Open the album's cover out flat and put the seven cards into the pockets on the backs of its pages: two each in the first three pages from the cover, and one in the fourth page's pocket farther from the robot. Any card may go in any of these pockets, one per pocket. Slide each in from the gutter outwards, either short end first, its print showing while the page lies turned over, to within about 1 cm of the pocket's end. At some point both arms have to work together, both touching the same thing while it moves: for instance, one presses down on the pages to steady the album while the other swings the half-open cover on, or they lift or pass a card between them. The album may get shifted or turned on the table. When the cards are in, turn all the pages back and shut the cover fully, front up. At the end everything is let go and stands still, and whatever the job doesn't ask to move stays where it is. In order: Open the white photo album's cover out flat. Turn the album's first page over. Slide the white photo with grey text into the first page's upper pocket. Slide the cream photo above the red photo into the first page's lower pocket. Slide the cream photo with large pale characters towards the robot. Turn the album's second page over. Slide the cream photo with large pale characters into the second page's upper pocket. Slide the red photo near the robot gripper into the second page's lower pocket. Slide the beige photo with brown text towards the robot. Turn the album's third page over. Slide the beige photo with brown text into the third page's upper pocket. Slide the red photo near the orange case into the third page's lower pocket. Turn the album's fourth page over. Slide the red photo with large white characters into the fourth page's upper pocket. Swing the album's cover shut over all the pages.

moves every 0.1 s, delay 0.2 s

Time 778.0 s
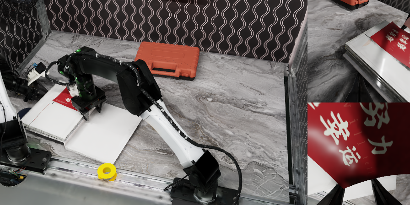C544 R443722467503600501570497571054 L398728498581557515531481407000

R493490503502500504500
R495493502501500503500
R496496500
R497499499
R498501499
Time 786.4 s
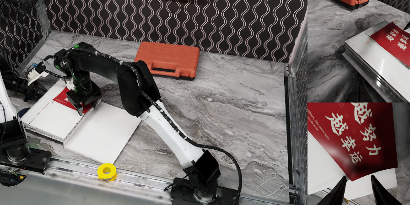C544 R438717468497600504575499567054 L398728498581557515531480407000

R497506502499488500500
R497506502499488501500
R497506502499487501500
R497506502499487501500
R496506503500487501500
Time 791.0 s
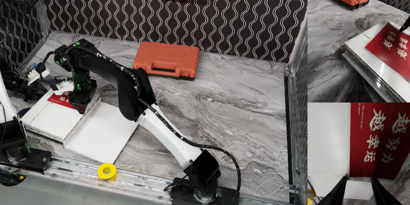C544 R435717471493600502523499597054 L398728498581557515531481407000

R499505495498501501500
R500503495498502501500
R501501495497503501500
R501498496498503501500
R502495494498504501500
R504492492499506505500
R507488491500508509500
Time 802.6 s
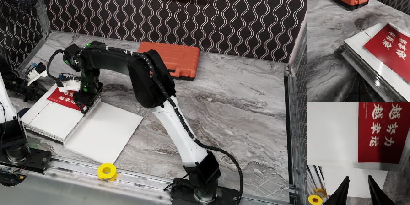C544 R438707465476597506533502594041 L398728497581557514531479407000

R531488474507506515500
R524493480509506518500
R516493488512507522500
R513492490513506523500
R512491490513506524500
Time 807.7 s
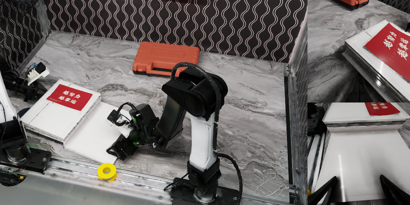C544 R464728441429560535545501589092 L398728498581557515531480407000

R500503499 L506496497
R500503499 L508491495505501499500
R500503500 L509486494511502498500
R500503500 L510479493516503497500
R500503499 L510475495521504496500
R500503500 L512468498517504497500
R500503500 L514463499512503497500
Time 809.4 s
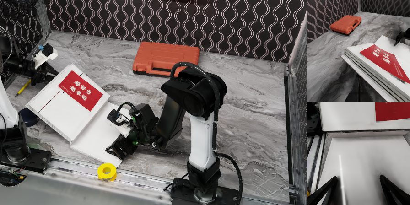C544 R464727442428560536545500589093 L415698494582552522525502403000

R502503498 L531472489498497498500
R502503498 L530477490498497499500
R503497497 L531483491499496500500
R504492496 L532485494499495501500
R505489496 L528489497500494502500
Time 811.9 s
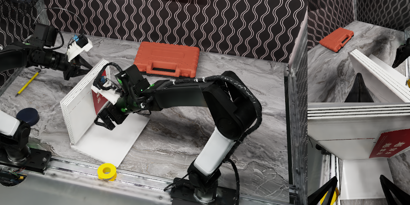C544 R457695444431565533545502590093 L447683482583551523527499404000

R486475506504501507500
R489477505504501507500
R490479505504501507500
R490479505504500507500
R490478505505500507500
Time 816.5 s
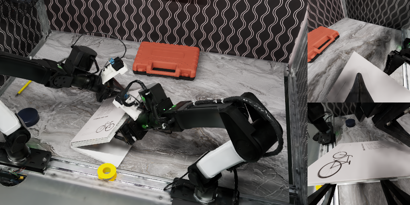C544 R475708438430562536548503588093 L474694467582554518523498403000

R505511513506492507500 L467467520
R502508510507492507500 L467479515
R500506509507493507500 L466485512499502503500
R501507508507494507500 L465484510499503503500
R501507507506495506500 L466482510500503502500
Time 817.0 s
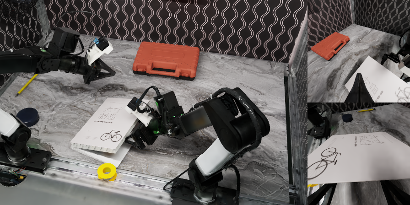C544 R481716442427558535545504589093 L462680476583550524529499404000

R501507507506495506500 L464489510501503501500
R500506507506496506500 L462498510501504501500
R500506507506496506500 L463505510500504501500
R500506506506497505500 L464507511500504501500
R500506506506497505500 L465507512501505500500
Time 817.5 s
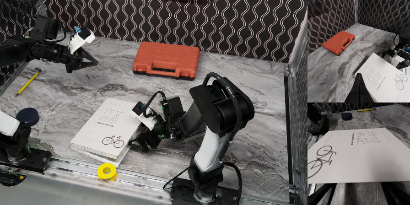C544 R483723444424555534544504590093 L447676484582551526531498405000

R499502505505497504500 L474507508500505500500
R500502505505497504500 L479507505501505500500
R501503504504497504500 L483505503501506500500
R506505500503497503500 L488503501501505500500
R511504495502497502500 L492502501501503500500
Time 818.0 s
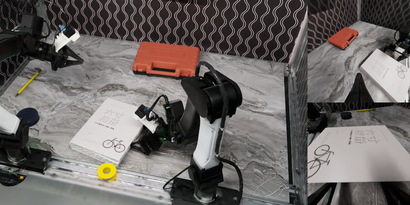C544 R484726446423552536543502590093 L436678488582551524529498404000

R515501492502497502500 L498501497
R516501489501497502500 L499500498
R515489488500496499500
R515479486498496497500
R513474485496495495500
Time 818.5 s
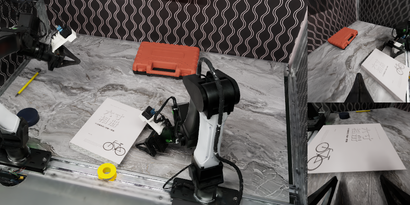C544 R490726446423551538545501589093 L434679489583551523527499404000

R512482484491496494500
R511496480486496493500
R510503478484497493500
R508503480486497494500
R506500485489497496500
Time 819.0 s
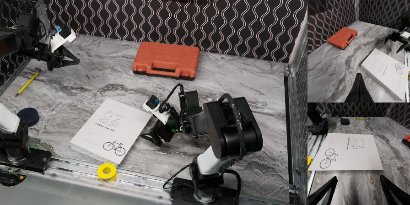C544 R494713445425553539543495590093 L434679488583551522526499404000

R506499489492498497500
R505498491494499497500
R504495493495499498500
R504493495496499498500
R504493497496499498500
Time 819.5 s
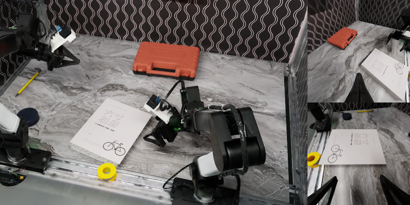C544 R495711442427559534542500591093 L433679489583551522526499404000

R504497497497499498500
R503500497497499499500
R502501497
R502500499
hold
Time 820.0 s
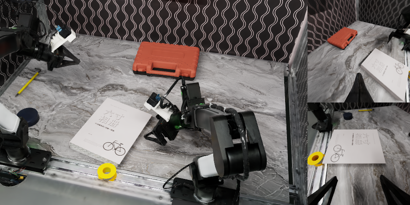C544 R496710441428561533542501591093 L433679489583551522526499404000

hold
hold
hold
hold
R499501498
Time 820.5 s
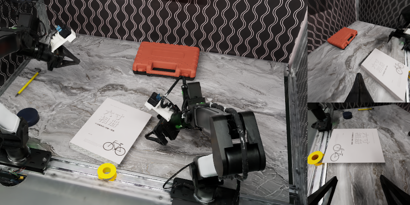C544 R497710442428562533542501591093 L433679489583551522526499404000

hold
hold
hold
hold
hold
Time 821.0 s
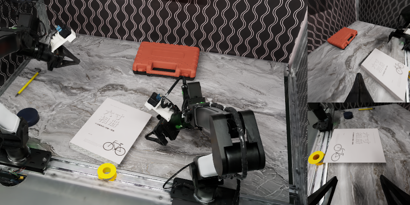C544 R497710441427561531541502591093 L433679489583551522526499404000

L500500500500500500540
L500500500500500500540
L500500500500500500540
L500500500500500500540
L500500500500500500540
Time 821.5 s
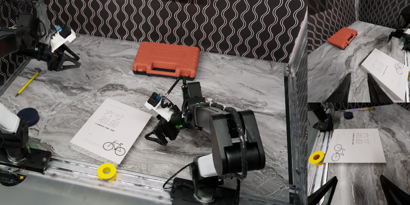C544 R497710441427561531541502591093 L433679489583551522526499404045

L500500500500500500530
L500500500500500500513
L500500500500500500505
hold
hold
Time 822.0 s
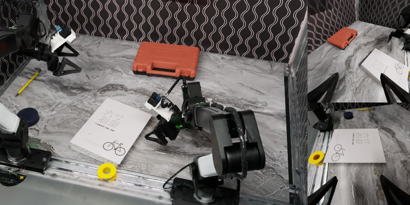C544 R497710441427561531541502591093 L433679489583551522526499404092

hold
hold
hold
hold
hold
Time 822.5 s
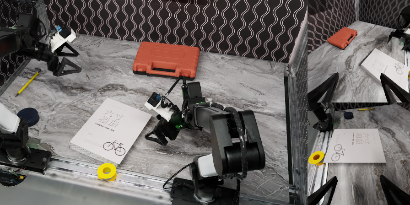C544 R497710441427561531541502591093 L433679489583551522526499404092

hold
hold
hold
hold
hold
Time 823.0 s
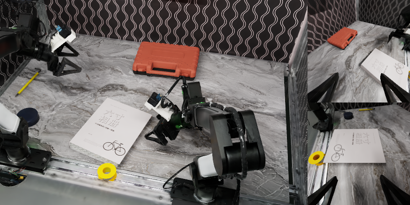C544 R496710441427561532541502591093 L433679489583551522526499404092

hold
hold
hold
hold
hold
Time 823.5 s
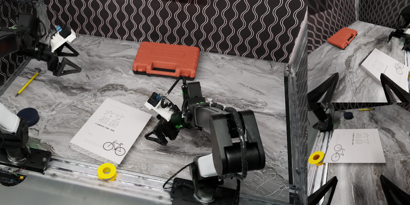C544 R496710441427561532541502591093 L433679489583551522526499404092

done
